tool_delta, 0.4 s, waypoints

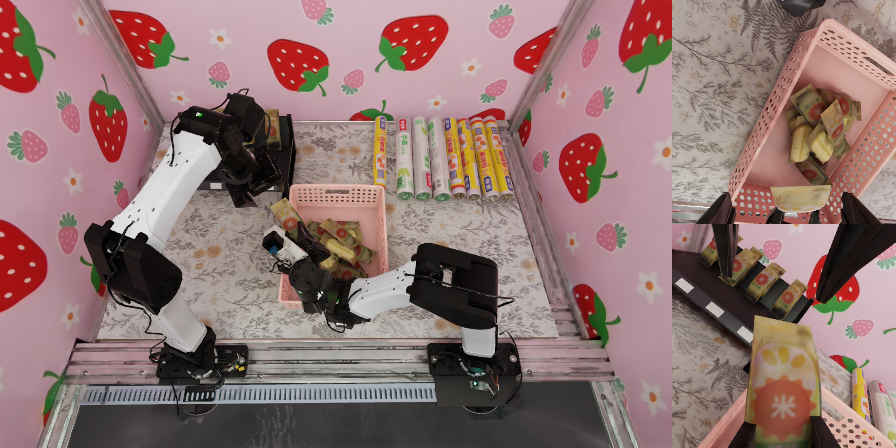R -98 722 416, -29 8 95, 80 -52 29, 32. L -160 663 474, 23 96 14, 87 -27 42, 64. Camera 889, -1 86 51, 100 1 0

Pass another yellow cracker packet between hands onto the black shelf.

R511498496497505498499 L469501481498492495500
